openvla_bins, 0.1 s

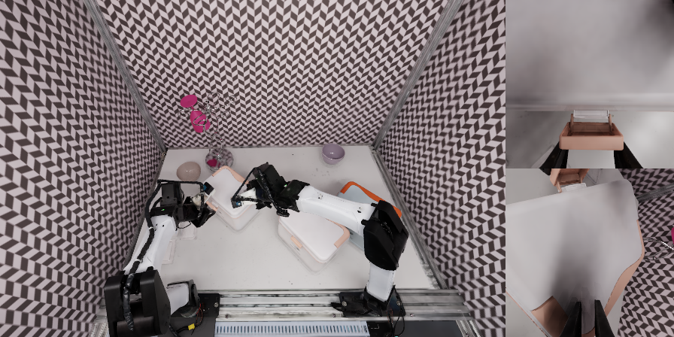R -19 91 835, -56 7 83, -26 -96 -9, 10. L -167 156 842, 48 7 87, 74 51 -44, 42. Camera 878, -3 -63 -78

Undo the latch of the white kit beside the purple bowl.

128 128 128 128 128 128 28 127 128 128 138 134 123 0
